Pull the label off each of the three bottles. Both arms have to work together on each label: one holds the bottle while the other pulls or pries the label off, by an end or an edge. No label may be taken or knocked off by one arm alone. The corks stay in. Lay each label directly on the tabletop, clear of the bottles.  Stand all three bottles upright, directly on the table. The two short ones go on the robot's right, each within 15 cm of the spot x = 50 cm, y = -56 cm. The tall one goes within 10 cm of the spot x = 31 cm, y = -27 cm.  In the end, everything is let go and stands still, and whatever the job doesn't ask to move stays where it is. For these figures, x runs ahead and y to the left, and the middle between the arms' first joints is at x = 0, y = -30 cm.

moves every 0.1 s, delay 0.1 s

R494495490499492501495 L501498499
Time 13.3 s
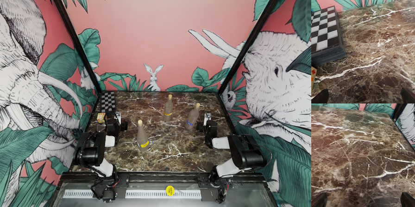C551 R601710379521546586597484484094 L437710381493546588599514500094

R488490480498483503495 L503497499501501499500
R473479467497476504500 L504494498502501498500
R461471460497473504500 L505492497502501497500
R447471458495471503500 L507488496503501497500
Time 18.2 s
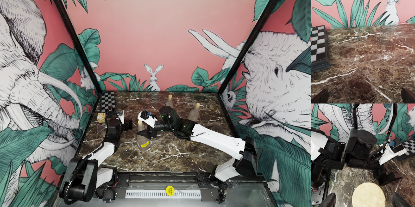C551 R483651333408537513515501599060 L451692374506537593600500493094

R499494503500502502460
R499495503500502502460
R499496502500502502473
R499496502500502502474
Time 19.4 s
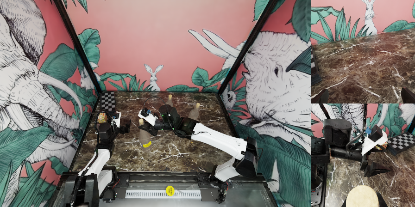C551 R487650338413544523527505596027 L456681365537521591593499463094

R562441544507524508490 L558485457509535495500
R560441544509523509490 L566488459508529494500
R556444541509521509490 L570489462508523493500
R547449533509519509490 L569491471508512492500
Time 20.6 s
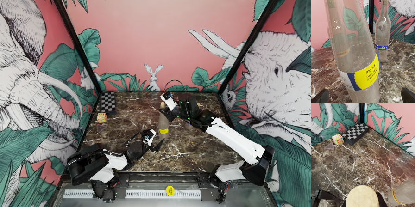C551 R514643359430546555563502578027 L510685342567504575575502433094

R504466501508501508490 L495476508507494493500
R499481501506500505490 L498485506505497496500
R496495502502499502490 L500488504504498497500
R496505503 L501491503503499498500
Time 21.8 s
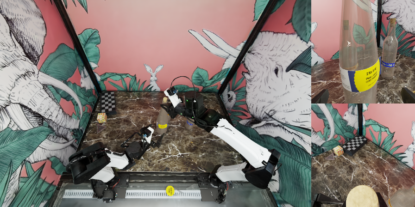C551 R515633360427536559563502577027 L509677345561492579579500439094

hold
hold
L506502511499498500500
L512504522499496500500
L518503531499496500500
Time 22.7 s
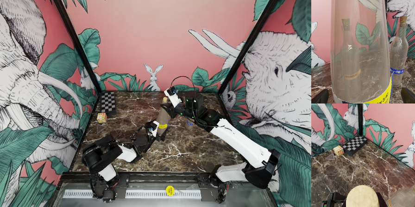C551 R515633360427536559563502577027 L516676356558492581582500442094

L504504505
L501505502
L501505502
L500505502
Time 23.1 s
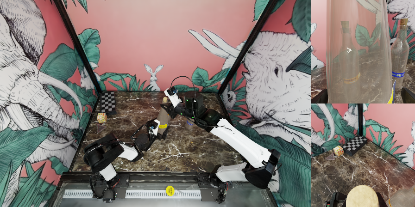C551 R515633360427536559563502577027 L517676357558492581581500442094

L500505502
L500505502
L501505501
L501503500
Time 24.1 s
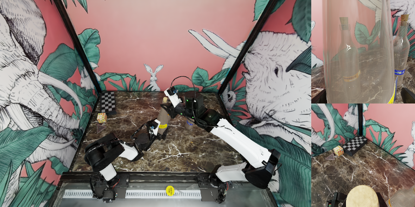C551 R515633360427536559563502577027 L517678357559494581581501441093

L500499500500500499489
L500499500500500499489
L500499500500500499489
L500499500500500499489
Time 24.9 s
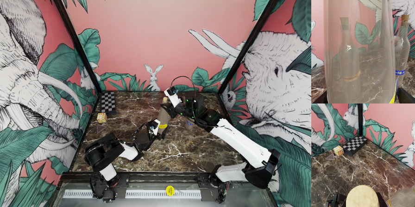C551 R515633360427536559563502577027 L517677358558494581581501441084

L485499478
L477499471
R501501506 L481504472496499503500
R502502510 L487509477491499507500
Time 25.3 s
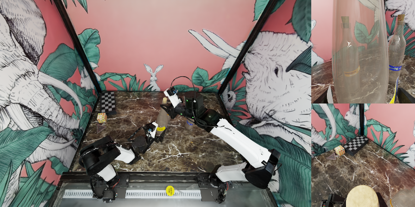C551 R515634359427536558562502578027 L513677351560494580580499440084

R498507518501498500490 L496525482483498514500
R492512524501496499490 L501546482476498520500
R483520529500492499490 L507561483471498525500
R478524529500488499490 L508565484470498527500
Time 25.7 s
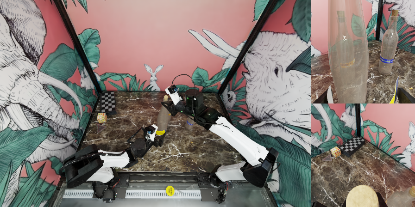C551 R515637367428536559563501577027 L515681345561512578579497439084

R478521524500485500490 L506562484470497527500
R480514519502484502490 L504558483471497527500
R483506510503486504490 L503557482471497527500
R485501503504488504490 L501556481471497528500
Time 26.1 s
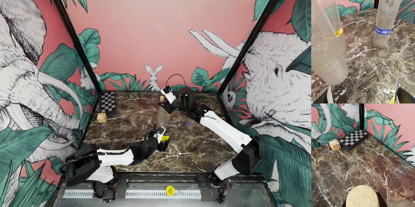C551 R512648375424540551557503582027 L520692341557541572579496439084

R488498498504491504490 L499551480471498528500
R491503496502493503490 L498546478470499527500
R493510496500495501490 L497541477470500526500
R495515496498496500490 L495538476470500526500
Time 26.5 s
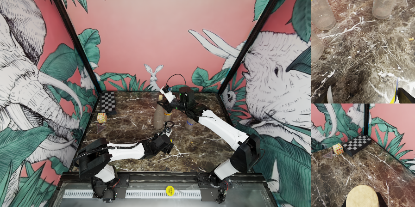C551 R510647376420535549552501585027 L525703339544569557581497442084

R496514496498497499490 L493536476469501527500
R496513497499497500490 L490533476469501527500
R496511497499497500490 L486534477472501525500
R496511497499497500490 L481535480474500524500
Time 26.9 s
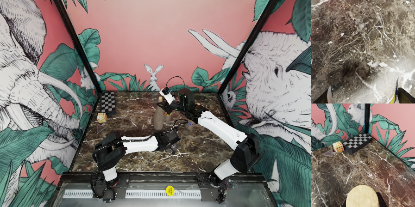C551 R510651375420535548552501586027 L531712334527591532581497441084

R496507497499497500490 L477532484482500519500
R496507497498497500490 L479526487488500513500
R497508496498497499490 L481519489494501509500
R497507496498497499490 L485517492496501506500
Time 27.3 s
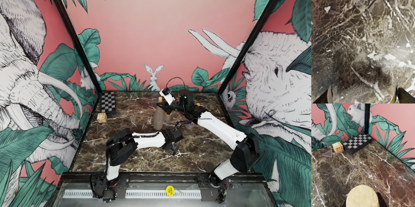C551 R509651376420534548552501586027 L529719332517596520581498442084

R497508496498497499528 L485516493497500507514
R497508496498497499528 L485515494497500507511
R497508496497497499524 L486512495498500506508
R500519495493498496500 L486510495498501506500
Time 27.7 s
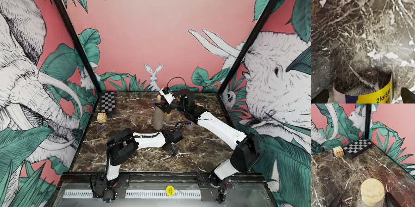C551 R508647376417529548550498587053 L529720331517597519581497442094

R502523495491499494500 L486510495498501506500
R503524496492500494500 L486510495498501506500
R503523497492501494500 L487509496498501505500
R512513493493501495535 L490492497499500504500
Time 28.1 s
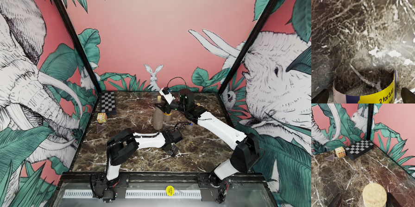C551 R508648375417530547548499587053 L527722331515597518581498442094

R521503488494501496535 L493475498499500503500
R535495482495507497519 L495455501506503497500
R545488475497512498500 L498436505513505491500
R555493470498519498500 L495432508520507484500
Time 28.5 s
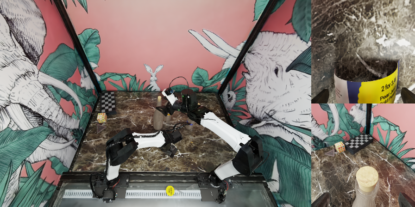C551 R516647371419534549552500586088 L525716330513597518581500441094

R563503472497525498500 L490439510525509481500
R570516478494529497500 L488455511527509481496
R572522484493531497500 L493462514528509479500
R574525490494530498500 L500463518529509476500
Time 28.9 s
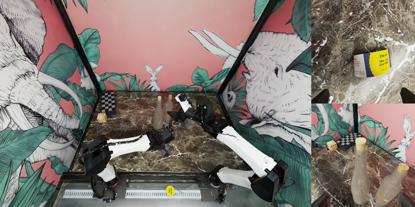C551 R532645361429533563566499575088 L518704330529590533577499436092

R574528491494529498500 L503460520530509473500
R575530496495527499500 L505458521531508471500
R572529499495524499500 L507456521531508470500
R567530507496520500500 L510456519531508468500
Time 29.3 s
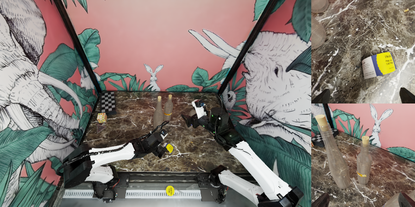C551 R558651358452535581586500551088 L513701332550571549571500429091

R561531512497515501500 L512456517531509467500
R541528517499509501500 L516458513524508473500
R523520520501505501500 L518456510519506479500
R505507515503500501500 L519455508514504484500
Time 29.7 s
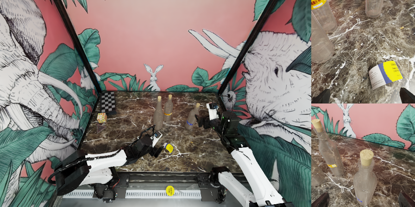C551 R576659363468538587594502534088 L512700335562554557568500426091

R500499509504499501500 L514464505511503488500
R499500504 L510472503508503491500
L509475502507502492500
L507478501505502493500
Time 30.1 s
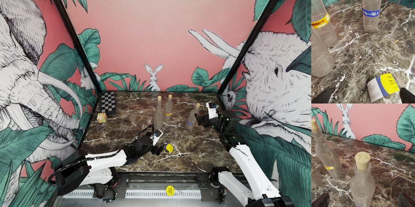C551 R576660365467536587594502535088 L515694337567544559566500425091

L505483501504501495500
L503490500502501497500
L502495500
L501498500
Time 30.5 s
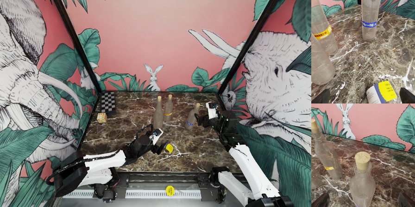C551 R576661366467536587594502535088 L516690337570539560565500424091

hold
hold
hold
hold
hold
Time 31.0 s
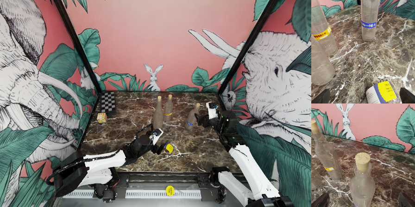C551 R576660366467535588594502535088 L516690337570539560565500424091

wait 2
L500502500
L500502500
R496504512 L500502500
R490507523 L500502500
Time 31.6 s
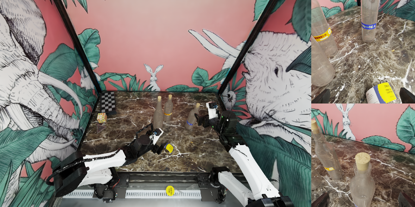C551 R576660366467535588594502535088 L516689337570538560565500424091

R488511534 L499503500
R486511539 L499502500
R491502535503502500500 L500502499
R494489529506503501500
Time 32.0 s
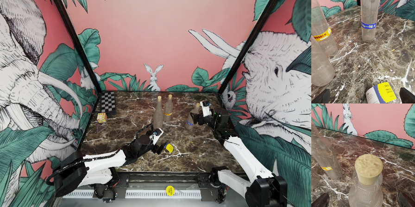C551 R572669374465541584593503537088 L516690337570539560565500424091

R498479520508503501460
R499479514507503502460
R500483509505502501460
R500487507503502501460
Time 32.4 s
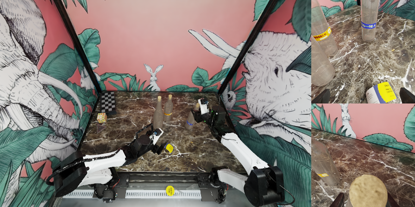C551 R571668378466538586593501536040 L516690337570539560565500424091

R500488507503502501460
R500489506503502501469
R500489506503501501469
R500489504503501501469
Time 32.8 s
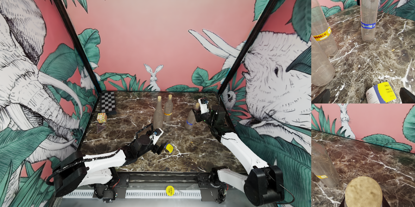C551 R571668379467538586594502535031 L516690337570539560565500424091

R500482502503500501490 L504499503502501498500
R501476499503500501490 L510497506504503495500
R495468494504495501490 L519493511506505492500
R489461488505491501490 L526488514508507490500
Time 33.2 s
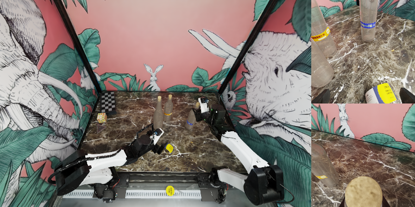C551 R571667379468540586594502534031 L518691338571538559564499423091

R478458475505485501490 L532482518511508487500
R468456464506480501490 L538474520514509483500
R460459457506478501490 L540470521515509480500
R458464455505477501490 L539469520516508479500
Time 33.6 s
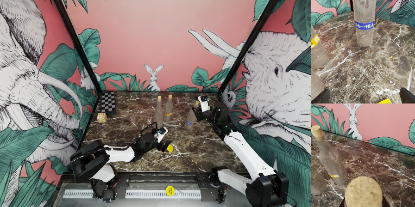C551 R566659373459539582590503544031 L526693343577531556559498419091

R464472461504479501490 L535468518516508478500
R471477467503482501490 L532469515516507478500
R483483479504487501490 L525472512516507479500
R490485487504492501490 L520474509515507479500
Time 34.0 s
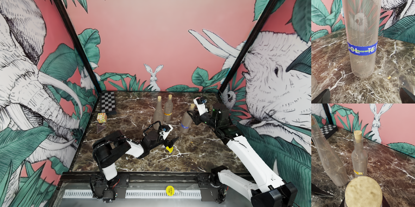C551 R555653362443539572580504561031 L539691349585511552553497415091

R495485492505494501490 L511477506512505484500
R496484494506496501490 L505478503509503488500
R496482495507496501490 L500479500507502491500
R496482496507496502490 L499485500505501494500
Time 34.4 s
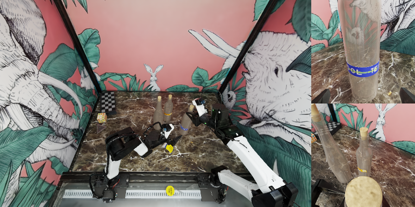C551 R554654362442541571579504562031 L542688350587499550550498413091

R497483496507496502490 L499492501503501496500
R498486498506497502490 L499496501
R499491500504499501490
R499494502
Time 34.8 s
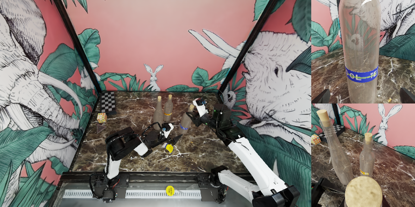C551 R553650360439537570576502565031 L542685350587493549549499413091

R500497502
R501499503
R501500502
R501501502
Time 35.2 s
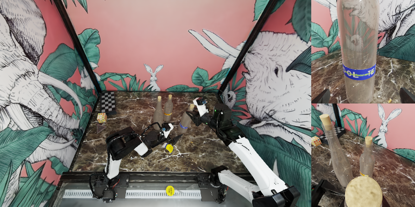C551 R553649360439535571576502565031 L542685350587492548549499413091

R501502502
R501502501
R501502501
R501502501
R501502501
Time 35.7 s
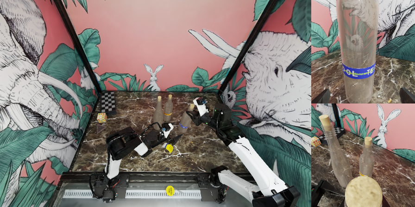C551 R553649360439535571576501565031 L542685350587492548549499413091

R500502501
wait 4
L508498510500501501500
L516494520500503501500
L526494524499504501500
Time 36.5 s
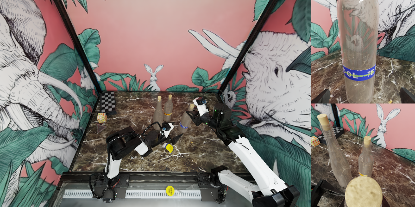C551 R553649361440535571577501564031 L544683353587491548548500412091

L531499521498504502500
L528507511497503503500
L523511506497503504500
L514511500497502504500
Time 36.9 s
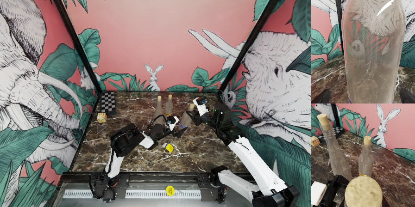C551 R553649361440535571577501564031 L551680360588489547547500412091

L508508498498502503500
L505506495498501502500
L504504495
L504504495
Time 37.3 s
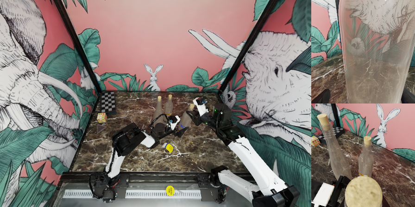C551 R553649361440535571577501564031 L553682362588492547547499412091

L504503495
L503503496
L502502497
hold
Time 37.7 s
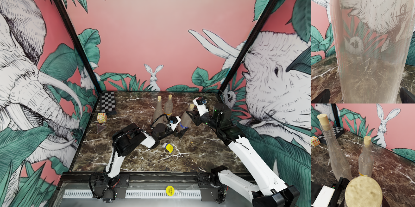C551 R553649361440535571577501564031 L554682360588493546546499411091

hold
hold
L500500500500500500494
L500500500500500500494
L500500500500500500489
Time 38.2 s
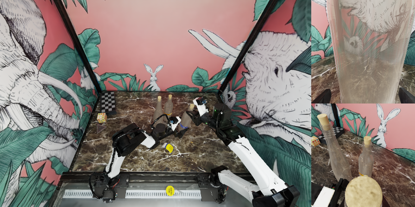C551 R553649361440535571577501564031 L554683360588493546546499411085

L500500500500500500489
L500500500500500500489
L500500500500500500489
L499500501500500500489
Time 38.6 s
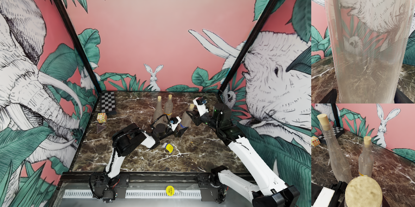C551 R553649361440535571577501564031 L554683360589493546546499411071

L499500502500500500489
L499500501500500500489
L500500500500500500494
L500500500500500500494
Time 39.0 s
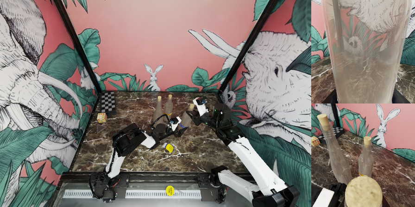C551 R553649361440535571577501564031 L554683360589493546546499411067

L493500497500500500494
L487500494500500500504
L476500487
L467499483
